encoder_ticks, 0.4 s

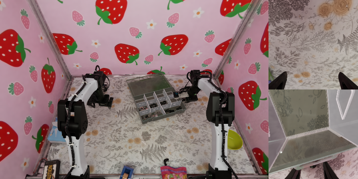R joints -1 139 114 -55 -7 -97, 510 -295 21, 18 12 -98, 98 9 19, 42. L joints -7 121 103 -73 -1 0, 402 256 102, 0 0 -100, -12 -99 0, 96. Camera -124 46 900, 64 1 -77, 0 -100 -2
2040,3632,3347,1426,1971,946,42,1964,3424,3222,1222,2040,2046,96

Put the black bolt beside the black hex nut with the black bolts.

2042,3633,3347,1426,1971,948,37,1964,3424,3222,1222,2040,2046,96
